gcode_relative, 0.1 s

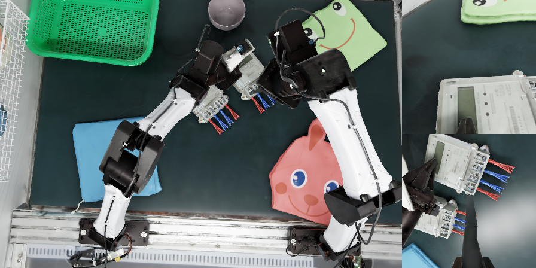R 392 -98 221, 17 13 -98, -50 -84 -20, 18. L 511 -40 64, 48 -67 -57, -82 -58 -1, 0. Camera 175 59 940, 13 1 -99, 4 -100 0

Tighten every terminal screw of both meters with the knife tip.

T1 G91 G1 X0.0 Y-0.4 Z-0.3 A-2.6 B-1.2 C11.7 S0.0
